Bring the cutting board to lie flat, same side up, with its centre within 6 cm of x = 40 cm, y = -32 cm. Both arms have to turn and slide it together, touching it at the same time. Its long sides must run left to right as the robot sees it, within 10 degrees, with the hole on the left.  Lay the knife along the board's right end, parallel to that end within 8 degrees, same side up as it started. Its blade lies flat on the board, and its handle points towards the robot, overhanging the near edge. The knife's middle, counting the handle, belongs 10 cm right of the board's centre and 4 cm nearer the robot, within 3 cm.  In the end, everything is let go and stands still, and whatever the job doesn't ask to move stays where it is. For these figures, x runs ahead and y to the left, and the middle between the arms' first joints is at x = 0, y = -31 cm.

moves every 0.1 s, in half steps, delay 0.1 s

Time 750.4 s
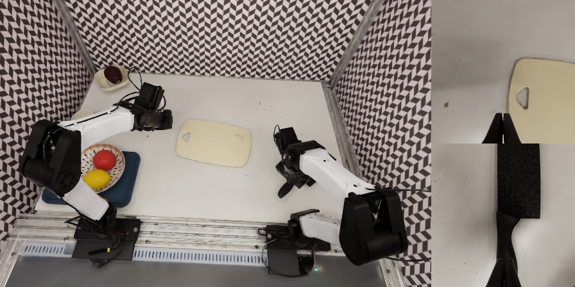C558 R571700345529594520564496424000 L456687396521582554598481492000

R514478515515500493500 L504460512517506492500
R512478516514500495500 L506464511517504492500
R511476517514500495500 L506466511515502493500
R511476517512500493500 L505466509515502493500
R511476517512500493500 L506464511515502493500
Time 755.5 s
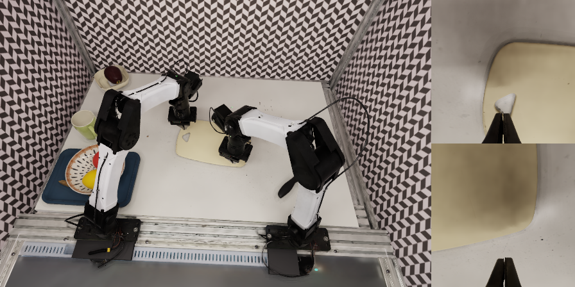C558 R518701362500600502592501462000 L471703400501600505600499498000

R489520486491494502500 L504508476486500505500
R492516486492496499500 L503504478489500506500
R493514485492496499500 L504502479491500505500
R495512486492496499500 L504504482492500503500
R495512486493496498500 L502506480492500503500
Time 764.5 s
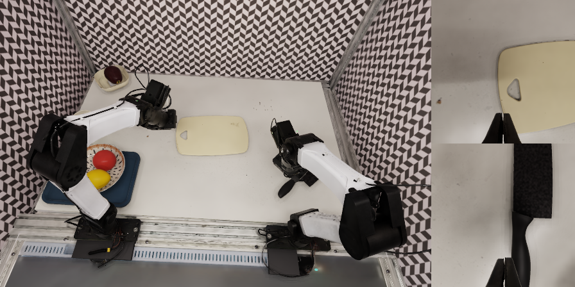C558 R568696350527594523565500424000 L459689395520586548598482492000

R525502490508502491500 L492458516525504490500
R525502490508502491500 L495456516527504489500
R527504492508504491500 L497458515527506489500
R525502493508502491500 L498460514524506492500
R519498495507502492500 L504462515521506491500
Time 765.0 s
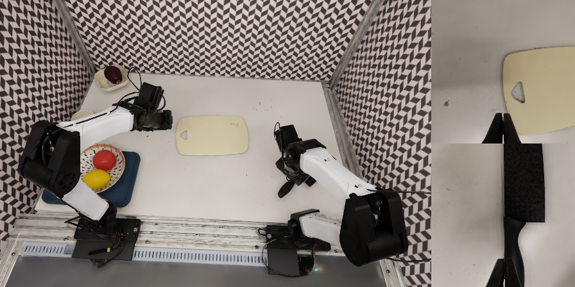C558 R571698348529593524563500423000 L456687395521582554598480492000

R513494497505500494500 L507464515519504492500
R512494499505500494500 L507468512517504492500
R513494497505500494500 L506468511515504493500
R512494496505500494500 L506468511515504493500
R510494497 L506472511512504496500
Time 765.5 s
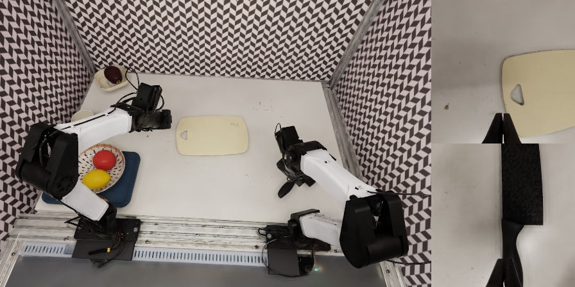C558 R572698348531592525563500422000 L456685396523579557597479490000

R508496497 L503482508509502498500
R503500498 L501494504
hold
hold
hold
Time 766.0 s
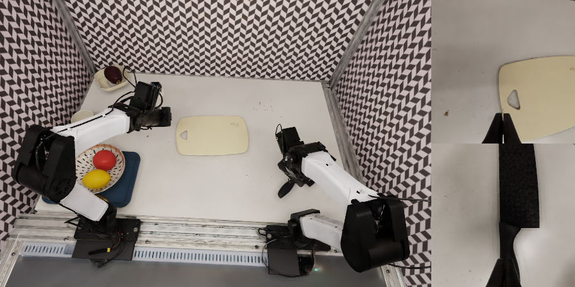C558 R573698348533591527563500422000 L457682398525576560597478487000

hold
R499518498498500501540
R499534496498500501540
R498546497498500504540
R497546502500500503519
R495538509501500504512
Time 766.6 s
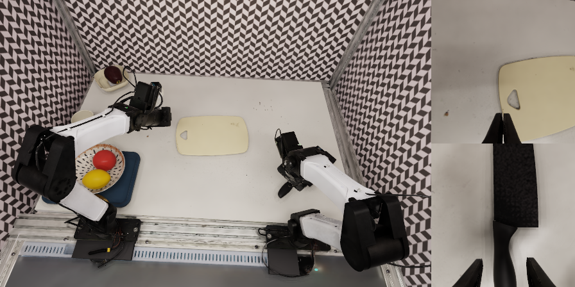C558 R574703346533591525563498422054 L457682398525576560597478487000

R493532511
R491520512
R493518511
R492520509
R494524505
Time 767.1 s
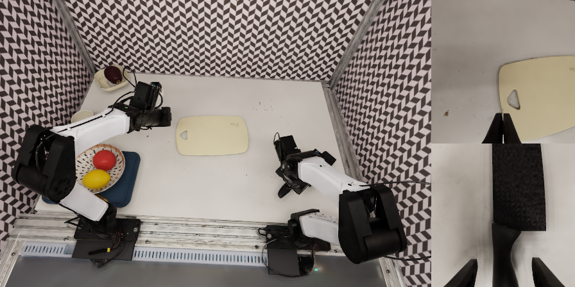C558 R574707347533591526563499422056 L457682398525576560597478487000

R494526502
R494522505
R492516506
R492510506
R492506503
